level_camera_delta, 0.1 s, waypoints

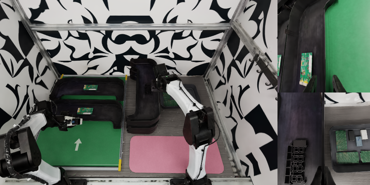R 124 735 607, -1 83 56, 100 2 -1, 4. L -344 823 426, 58 71 39, -1 49 -87, 24. Camera 911, 1 79 61, 100 -1 0

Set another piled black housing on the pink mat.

R499501501501499501496 L500500501499501500499
